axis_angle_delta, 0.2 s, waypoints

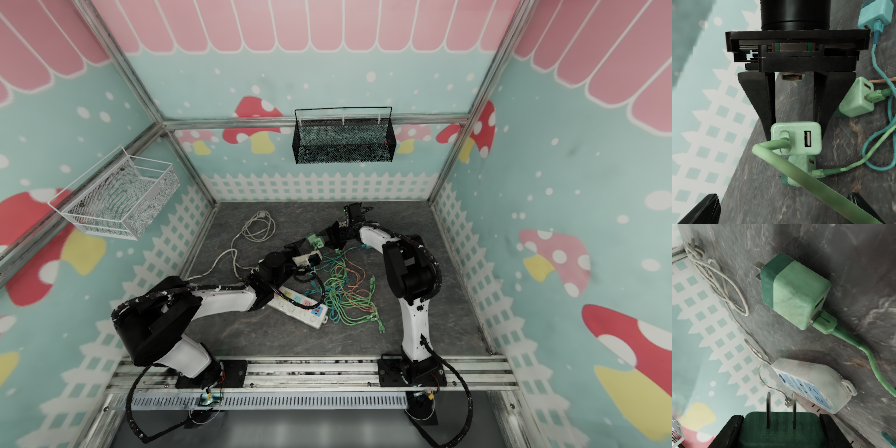R 441 -16 89, 14 84 -53, -51 -40 -77, 40. L 369 33 127, 83 -49 -27, -49 -39 -78, 69. Camera -58 -76 795, 63 0 -77, -1 -100 0

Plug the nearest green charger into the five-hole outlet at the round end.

right position: -0.1 0.1 0.6; rotation: 0.65 -0.19 0.73 1.6; gripper: 0.0
left position: 0.1 0.0 -0.7; rotation: 0.95 0.30 0.00 0.9; gripper: 6.9
